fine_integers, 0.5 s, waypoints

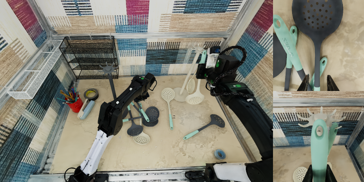R 453 -291 367, 94 -6 -32, -6 -100 0, 18. L 453 36 88, 29 12 -95, 38 -92 0, 28. Camera -47 57 795, 63 -1 -78, -3 -100 -1
45255,-29055,36651,25230,-770,18005,1814,45284,3609,8773,-29839,-5956,-4874,2844

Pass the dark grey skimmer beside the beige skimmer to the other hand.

46860,-28898,35651,25238,-1185,18346,0,46078,3388,6973,-29937,-5941,-4831,2774
